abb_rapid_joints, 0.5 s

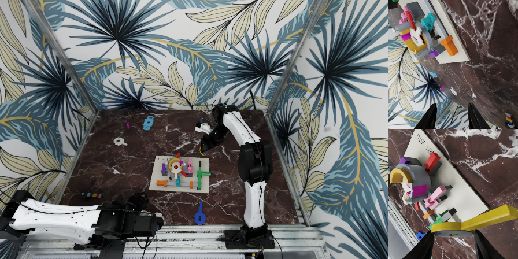R joints 14 120 109 -81 -27 -29, 366 -134 130, -16 44 -88, 62 -65 -44, 51. L joints -91 63 45 -67 -48 33, 126 133 147, 72 -7 -69, -57 51 -64, 38. Camera -113 -65 890, 62 -1 -79, -1 -100 1
T_ROB_R: MoveAbsJ [13.7,120.4,108.9,-81.5,-26.8,-28.7], vmax, fine, tool0;
T_ROB_R: g_MoveTo 51.0;
T_ROB_L: MoveAbsJ [-90.6,63.0,44.8,-66.9,-47.6,33.4], vmax, fine, tool0;
T_ROB_L: g_MoveTo 38.0;

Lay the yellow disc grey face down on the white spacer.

T_ROB_R: MoveAbsJ [20.0,118.2,109.4,-78.5,-39.0,-19.7], vmax, fine, tool0;
T_ROB_R: g_MoveTo 38.5;
T_ROB_L: MoveAbsJ [-91.5,67.4,46.3,-66.5,-57.1,42.3], vmax, fine, tool0;
T_ROB_L: g_MoveTo 38.3;
